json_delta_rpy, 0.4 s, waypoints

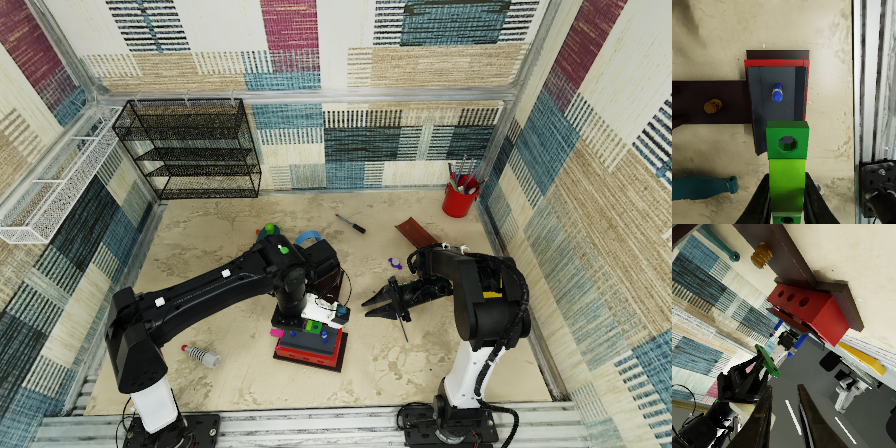R 230 -141 124, -17 94 -29, -73 -32 -60, 22. L 184 23 166, -4 0 -100, -97 23 4, 23. Camera -122 -65 881, 63 0 -77, -3 -100 -2

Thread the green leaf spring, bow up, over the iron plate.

{"right": {"position": {"x": -0.2, "y": 0.1, "z": 0.1}, "rotation": {"roll": 0.1, "pitch": 0.1, "yaw": -0.1}}, "left": {"position": {"x": 5.1, "y": -13.0, "z": -14.0}, "rotation": {"roll": -0.4, "pitch": -1.6, "yaw": 0.4}, "grip": 0.00}}
